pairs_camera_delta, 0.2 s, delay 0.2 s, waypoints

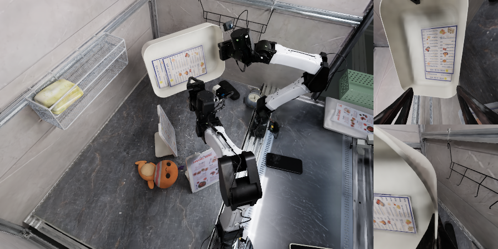R 154 -364 1020, -45 -50 74, 87 -43 24, 2. L 23 -156 926, -25 -72 65, 10 65 76, 81. Camera 955, 0 -60 -80

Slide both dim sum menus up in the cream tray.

R: position x=-5 y=-10 z=-11 rotation rx=+0.6 ry=-2.9 rz=+2.6 grip=-2 | L: position x=+10 y=-16 z=+3 rotation rx=-0.7 ry=-1.7 rz=+2.5 grip=-1
